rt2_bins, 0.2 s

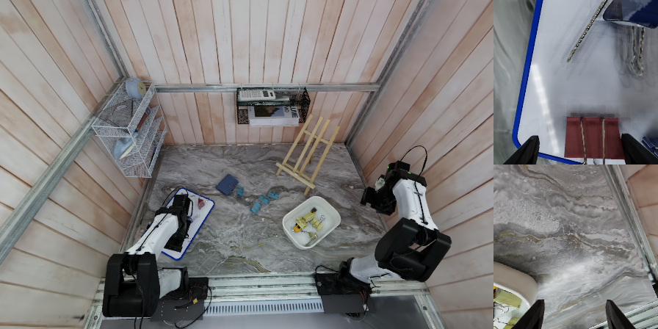R 248 -451 139, 13 -8 -99, -50 -86 0, 60. L 176 342 34, 3 25 -97, 98 -18 -2, 73. Camera -121 65 884, 63 -2 -78, -3 -100 0

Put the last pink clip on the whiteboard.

0 128 128 128 128 128 128 92 123 124 157 128 132 130 56
